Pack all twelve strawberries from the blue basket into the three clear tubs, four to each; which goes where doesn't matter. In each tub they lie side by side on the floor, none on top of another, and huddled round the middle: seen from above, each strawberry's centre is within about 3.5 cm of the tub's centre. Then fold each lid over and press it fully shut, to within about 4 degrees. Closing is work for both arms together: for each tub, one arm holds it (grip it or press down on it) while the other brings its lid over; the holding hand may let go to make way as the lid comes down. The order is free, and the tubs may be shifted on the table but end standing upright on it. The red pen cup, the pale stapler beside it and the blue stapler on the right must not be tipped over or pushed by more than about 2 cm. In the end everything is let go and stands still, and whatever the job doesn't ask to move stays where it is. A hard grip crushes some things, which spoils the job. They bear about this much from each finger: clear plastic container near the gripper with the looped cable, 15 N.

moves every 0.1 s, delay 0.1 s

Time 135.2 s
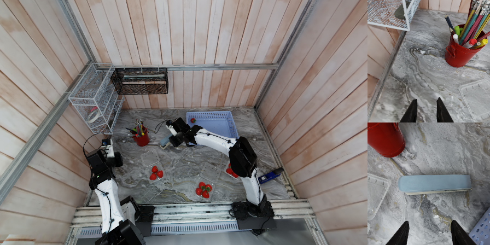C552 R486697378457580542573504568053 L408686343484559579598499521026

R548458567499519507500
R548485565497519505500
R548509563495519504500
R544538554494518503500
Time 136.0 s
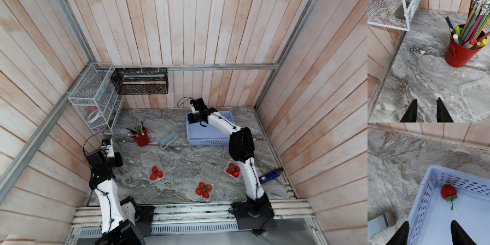C552 R514702419470578554593512535053 L408686343484559579598499521026

R511525527502509505500
R507513521503507504500
R505504518504505504500
R502494514504504504500
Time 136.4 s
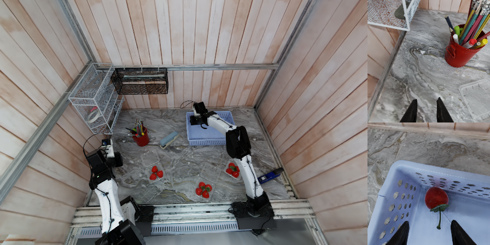C552 R518714424472579555595514528053 L408686343484559579598499521026

R501490511504503504500
R500491508503503503500
R500492507502502502500
R501493506502502502500
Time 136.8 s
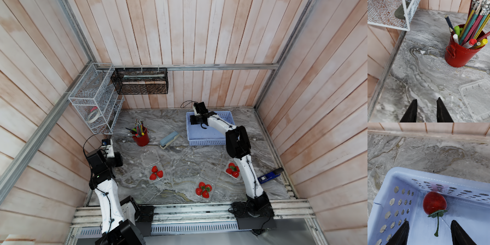C552 R518714426472577557595515528053 L408686343484559579598499521026

R501493505502502502500
R501493505501502502500
R501494504
R500495503
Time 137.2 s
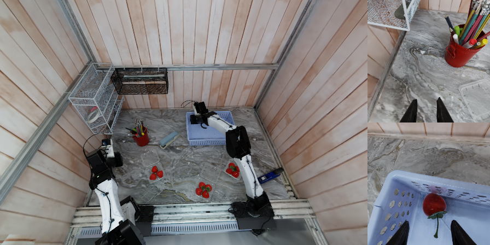C552 R518713427471576558595516526053 L408686343484559579598499521026

hold
R500502498
R500502498
R500502498
R500502498
hold
